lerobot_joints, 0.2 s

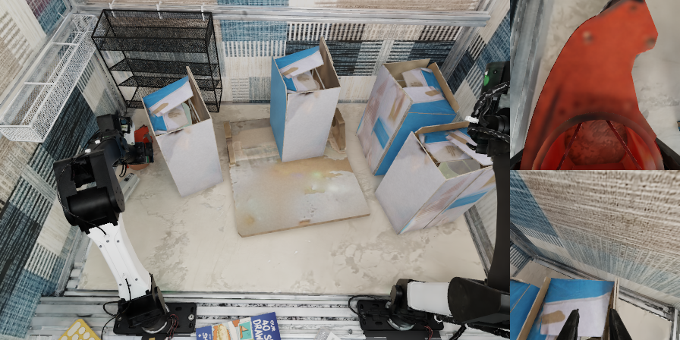R joints -9 74 102 -73 44 43, 257 -466 394, 38 -77 -51, -92 -37 -12, 26. L joints 18 120 83 -21 7 10, 491 445 32, 52 6 -85, 11 -99 0, 92. Camera -138 40 861, 56 1 -83, -1 -100 -2
{"right_j1.pos": -8.9, "right_j2.pos": 74.2, "right_j3.pos": 102.3, "right_j4.pos": -72.7, "right_j5.pos": 44.0, "right_j6.pos": 43.2, "right_grip.pos": 28, "left_j1.pos": 18.4, "left_j2.pos": 119.6, "left_j3.pos": 82.9, "left_j4.pos": -21.0, "left_j5.pos": 6.6, "left_j6.pos": 10.0, "left_grip.pos": 99}

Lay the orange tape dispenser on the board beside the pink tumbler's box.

{"right_j1.pos": -8.9, "right_j2.pos": 74.4, "right_j3.pos": 102.3, "right_j4.pos": -73.3, "right_j5.pos": 44.3, "right_j6.pos": 42.9, "right_grip.pos": 28, "left_j1.pos": 18.4, "left_j2.pos": 119.6, "left_j3.pos": 82.9, "left_j4.pos": -21.0, "left_j5.pos": 6.6, "left_j6.pos": 10.0, "left_grip.pos": 100}
